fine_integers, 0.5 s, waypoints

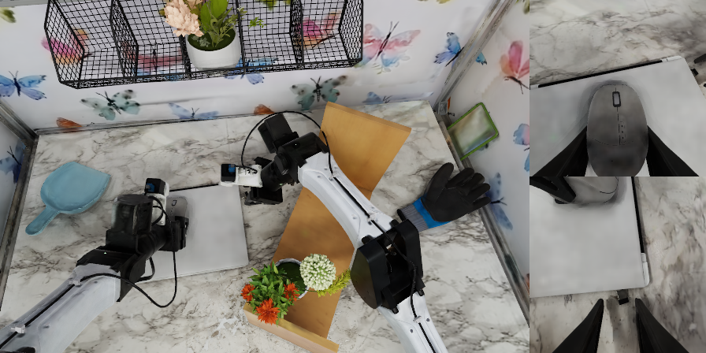R 504 -5 23, 6 55 -83, 100 -7 3, 42. L 449 178 35, 59 -22 -77, -23 -97 9, 63. Camera 151 1 767, 47 -6 -88, -12 -99 0
50362,-464,2306,-19589,-18485,-6211,4244,44872,17846,3455,27976,-2847,9722,6267

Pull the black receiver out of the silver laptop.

50257,-357,358,-19514,-17818,-6294,4250,44361,18001,2576,28134,-2857,9389,5028
